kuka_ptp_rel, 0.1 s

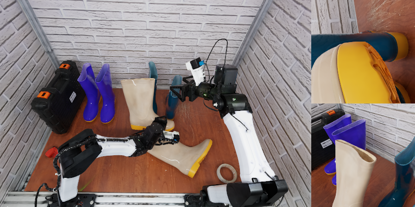R joints 6 79 93 -38 -43 -9, 366 -155 421, 60 74 -31, 74 -66 -14, 89. L joints -58 113 66 24 -28 78, 355 -109 141, 83 -43 -35, -32 14 -94, 71. Camera -111 -42 868, 64 -3 -77, 0 -100 4

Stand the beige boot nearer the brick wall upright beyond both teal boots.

R: GRIP(89.8)
L: PTP_REL {A1 0.16, A2 0.35, A3 -0.85, A4 1.65, A5 3.59, A6 1.22}
L: GRIP(30.8)
